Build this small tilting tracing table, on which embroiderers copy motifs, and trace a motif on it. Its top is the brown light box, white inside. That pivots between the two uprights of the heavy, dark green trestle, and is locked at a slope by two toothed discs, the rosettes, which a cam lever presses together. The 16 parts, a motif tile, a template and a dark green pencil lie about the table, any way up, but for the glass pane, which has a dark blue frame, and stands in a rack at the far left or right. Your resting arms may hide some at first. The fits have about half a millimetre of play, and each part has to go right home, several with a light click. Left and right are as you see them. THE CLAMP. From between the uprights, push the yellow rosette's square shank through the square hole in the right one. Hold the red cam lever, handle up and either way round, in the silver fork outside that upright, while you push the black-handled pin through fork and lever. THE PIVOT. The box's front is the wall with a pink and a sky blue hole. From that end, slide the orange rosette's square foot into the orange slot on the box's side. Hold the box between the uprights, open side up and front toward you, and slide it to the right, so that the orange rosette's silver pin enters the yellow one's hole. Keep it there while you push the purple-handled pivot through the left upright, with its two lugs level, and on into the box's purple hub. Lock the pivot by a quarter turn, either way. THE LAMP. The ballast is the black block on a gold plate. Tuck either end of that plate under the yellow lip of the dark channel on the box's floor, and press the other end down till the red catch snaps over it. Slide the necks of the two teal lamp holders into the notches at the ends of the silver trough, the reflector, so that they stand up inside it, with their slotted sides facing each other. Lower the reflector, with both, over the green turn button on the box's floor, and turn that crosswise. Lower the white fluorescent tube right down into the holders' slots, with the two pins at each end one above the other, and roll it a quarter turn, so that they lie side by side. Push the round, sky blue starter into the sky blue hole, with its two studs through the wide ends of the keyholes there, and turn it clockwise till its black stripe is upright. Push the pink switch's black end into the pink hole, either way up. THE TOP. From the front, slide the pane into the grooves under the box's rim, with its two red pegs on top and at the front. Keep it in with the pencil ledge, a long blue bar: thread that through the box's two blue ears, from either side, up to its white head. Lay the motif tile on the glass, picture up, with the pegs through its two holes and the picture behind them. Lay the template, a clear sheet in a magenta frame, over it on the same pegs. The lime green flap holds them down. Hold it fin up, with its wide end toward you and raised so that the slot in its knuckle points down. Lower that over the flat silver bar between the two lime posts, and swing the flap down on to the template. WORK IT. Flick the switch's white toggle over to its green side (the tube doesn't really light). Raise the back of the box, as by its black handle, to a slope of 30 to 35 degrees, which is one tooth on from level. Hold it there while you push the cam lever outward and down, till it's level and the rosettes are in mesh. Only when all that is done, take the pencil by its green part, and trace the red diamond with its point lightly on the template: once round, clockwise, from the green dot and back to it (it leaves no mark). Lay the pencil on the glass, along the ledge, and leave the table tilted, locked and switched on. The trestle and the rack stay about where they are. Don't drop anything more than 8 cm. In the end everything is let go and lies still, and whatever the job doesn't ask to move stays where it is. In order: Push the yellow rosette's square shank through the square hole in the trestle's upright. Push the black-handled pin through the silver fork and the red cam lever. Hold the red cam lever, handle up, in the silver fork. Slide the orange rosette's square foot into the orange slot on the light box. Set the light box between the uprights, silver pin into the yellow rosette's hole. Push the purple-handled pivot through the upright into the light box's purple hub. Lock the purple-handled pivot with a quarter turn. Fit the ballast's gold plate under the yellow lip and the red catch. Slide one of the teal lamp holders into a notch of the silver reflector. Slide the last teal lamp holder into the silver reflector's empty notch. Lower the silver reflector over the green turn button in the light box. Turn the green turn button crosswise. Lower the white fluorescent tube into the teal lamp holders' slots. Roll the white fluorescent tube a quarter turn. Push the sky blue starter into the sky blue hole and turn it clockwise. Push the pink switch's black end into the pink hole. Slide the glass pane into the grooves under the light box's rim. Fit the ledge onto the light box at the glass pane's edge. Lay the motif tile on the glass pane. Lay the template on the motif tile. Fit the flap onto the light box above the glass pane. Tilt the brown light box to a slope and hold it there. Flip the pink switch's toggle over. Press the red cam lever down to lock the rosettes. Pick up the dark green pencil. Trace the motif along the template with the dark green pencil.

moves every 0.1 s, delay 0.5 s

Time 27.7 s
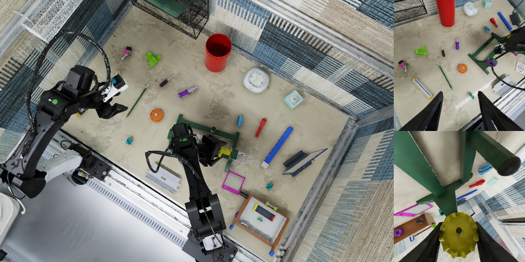C580 R526774279578561512529448580057 L433740319557580519547487413061

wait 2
R497500501
R494501503500499501490
R493501503
R496501500
R499501497499499501490
R500501497
R501500497
R501500497
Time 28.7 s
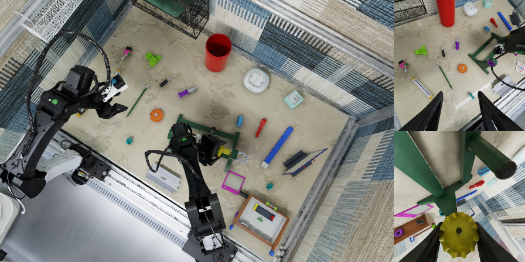C580 R525774280577562513528448580057 L433740319557580519547487413061

R501500497
R501500497
R501500497
R501499497
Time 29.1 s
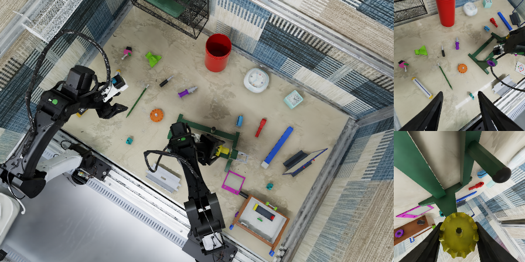C580 R524774280577563513528448581057 L433740319557580519547487413061

R501498498
R501497499
R501497499
R501497500
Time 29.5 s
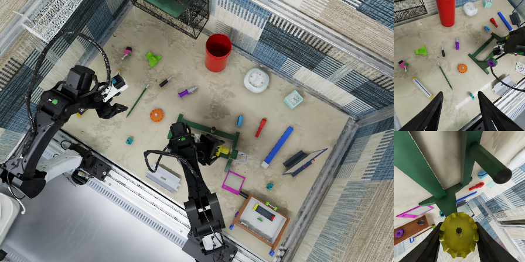C580 R524775280577563513528449581057 L433740319557580519547487413061

R500497500
hold
hold
hold
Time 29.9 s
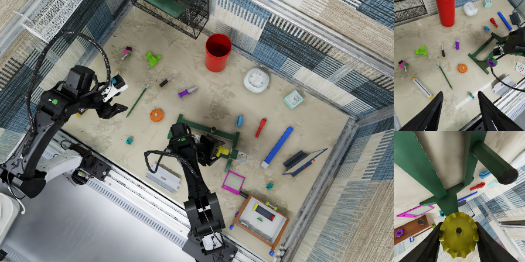C580 R524775280577563513528449582057 L433740319557580519547487413061

hold
hold
hold
hold
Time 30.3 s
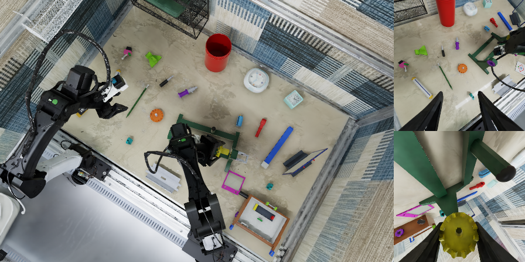C580 R524775280577563513528449581057 L433740319557580519547487413061

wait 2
R502499499
R505498498
R506498497
R506499497
R506501498
R507502499
R507502499
R507501499
R507501498
R507501498
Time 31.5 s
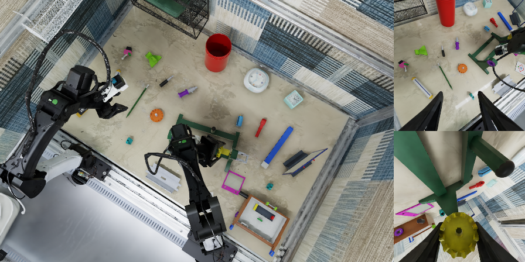C580 R525774279576563514528448581057 L433740319557580519547487413061

R507501498
R507501498
R507501498
R507501498
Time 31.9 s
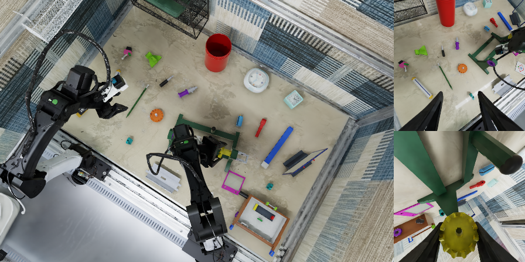C580 R526774278576563514528449581057 L433740319557580519547487413061

R507501498
R507501498
R506500497
R505500497
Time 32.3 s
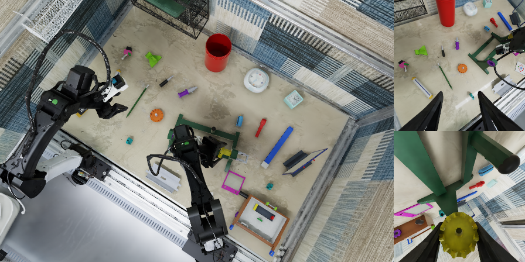C580 R526774278576564515528448581057 L433740319557580519547487413061

R505500497499501497490
R505500497499501497490
R505500497498501497490
R505500498498501498490
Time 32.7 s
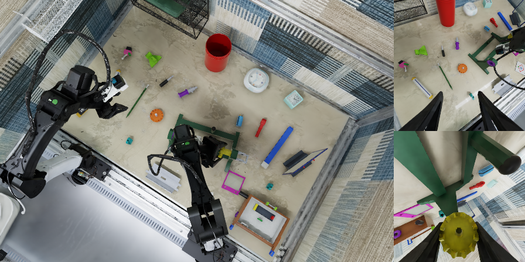C580 R526774279575564515528448581057 L433740319557580519547487413061

R505500498498501498490
R505500498498501498490
R505500498498501498490
R504500498498501498490
R504500498498501498490
R504500498498501498490
R504500498498501498490
R504500498498501498490
R504500498498501498490
R504500498498501497490
R504500498498501498490
R504500498
R504500498
R504500498
R503500498499501496490
R502501497500501495490
R502501497499501495490
R502502496497501495490
R503503496494500496490
R503503497492500497490
R503503498494500497490
R503503499497500496490
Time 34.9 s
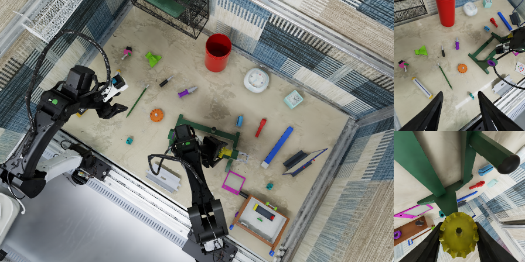C580 R527774279575564515529447580057 L433740319557580519547487413060

R504502499500500496490
R504501500502500496490
R505500499500500496490
R504499499498500498490
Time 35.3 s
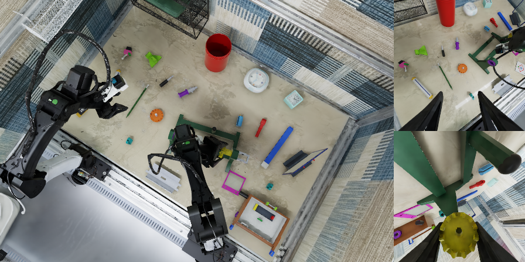C580 R527774279576563514529448580057 L433740319557580519547487413060

R503498498496500499490
R503498498494500500490
R503498497496499499490
R502498496498499498490
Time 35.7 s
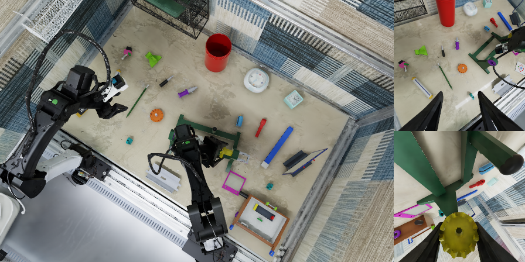C580 R527774279577562514528447580057 L433740319557580519547487413060

R501500496500499498490
R501501496
R500500497
R499499498499499499490
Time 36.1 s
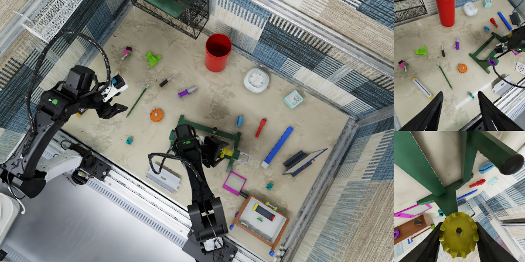C580 R528774278577562513528448580057 L433740319557580519547487413060

R499499499
R499499499
R499499499
R499499499
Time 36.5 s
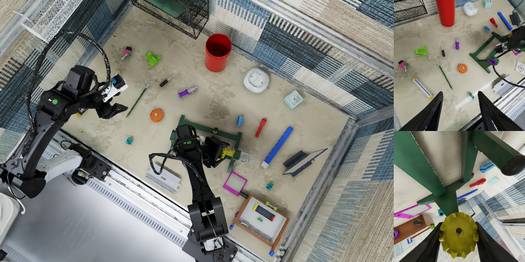C580 R529775278578561513528447580057 L433740319557580519547487413060

R499499498
R499499499
R499499499
R499499499
R499499499
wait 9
R497500501
R494501502
R494501503
R494501504501500502490
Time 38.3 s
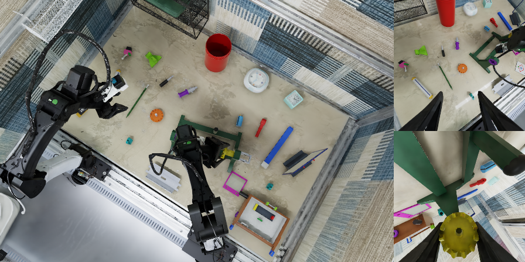C580 R529775278578561513527448581057 L433740319557580519547487413060

R493502506503500503490
R493502507503501504490
R493502507503501504490
R493502507503501504490
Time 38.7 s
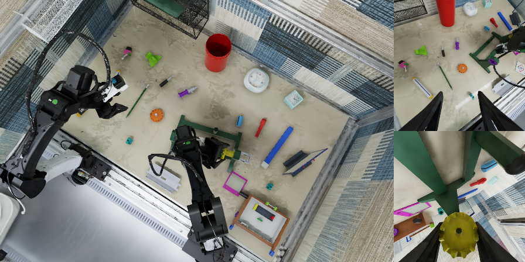C580 R529774277579560513526449582057 L433740319557580519547487413060

R494503507503500504490
R494503507503500504490
R494503507503500504490
R494503507503500504490
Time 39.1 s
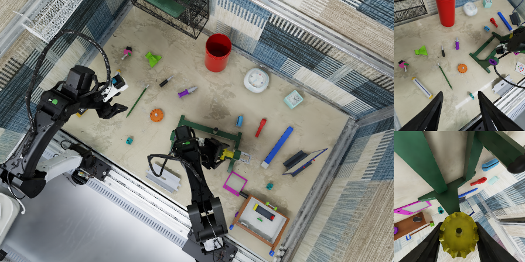C580 R529774277579560512525449582057 L433740319557580519547487413060

R494504507503500504490
R494505506503500503490
R495506505502500503490
R496505505502500503490
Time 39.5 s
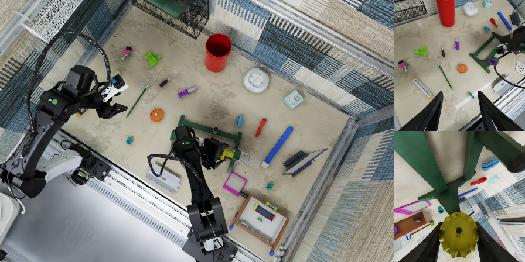C580 R529773277579560512525449582057 L433740319557580519547487413060

R497504504502501502490
R497503503
R499502501
hold
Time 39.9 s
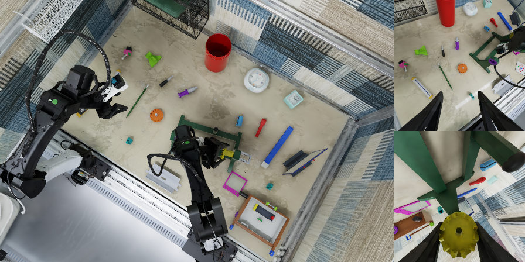C580 R528773277579560513526449582057 L433740319557580519547487413060

hold
hold
hold
hold
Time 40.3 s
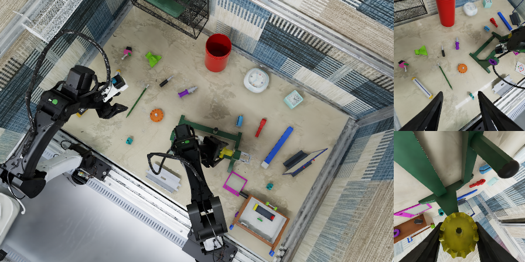C580 R527774279578562513528448581057 L433740319557580519547487413060

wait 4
R502499499
R503499498499499500490
R504499497
R505499497
R506498497
R506495498
R506494498
R506493499
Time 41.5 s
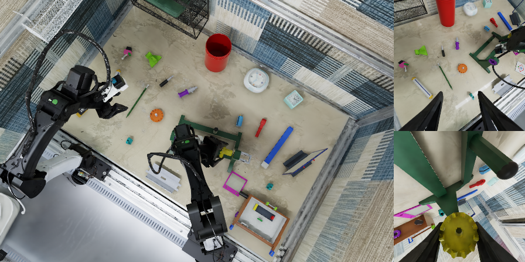C580 R527775278578562513528448581057 L433740319557580519547487413060

R506492498
R507492497
R507492497
R507492497
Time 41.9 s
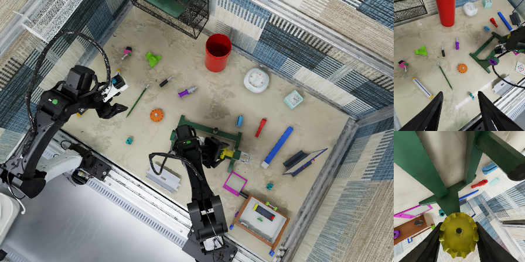C580 R529776278578562512528449582057 L433740319557580519547487413060

R507492497
R507492497
R507492497
R507493497
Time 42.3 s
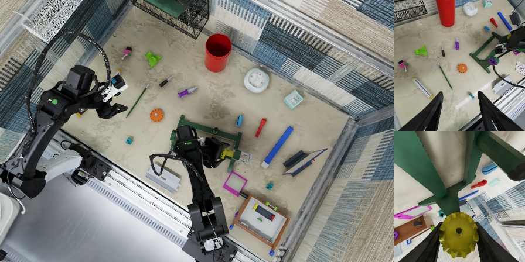C580 R529776278577562513527449581057 L433740319557580519547487413060

R507493497
R506494497499500497490
R506495496498500496490
R506496496498500496490
